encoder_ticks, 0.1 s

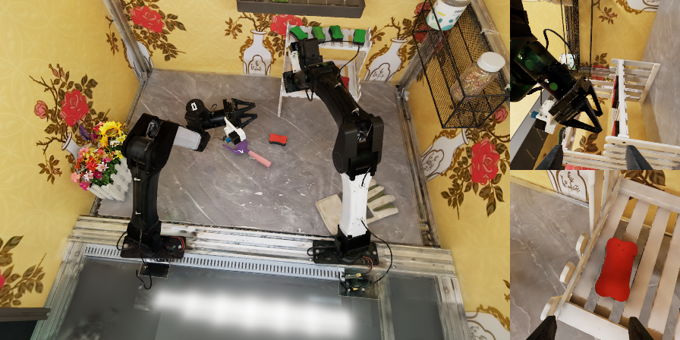R joints 16 123 116 -40 0 -1, 555 -143 189, 64 19 -74, 30 -96 2, 53. L joints -21 126 64 74 58 76, 424 0 183, 20 -97 10, -5 -12 -99, 49. Camera -171 -36 897, 46 2 -89, 3 -100 -1
2232,3451,3365,1588,2046,2035,53,1811,3479,2778,2886,2703,2909,49

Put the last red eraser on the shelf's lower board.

2202,3327,3224,1555,1866,1780,58,1811,3479,2778,2886,2703,2909,50
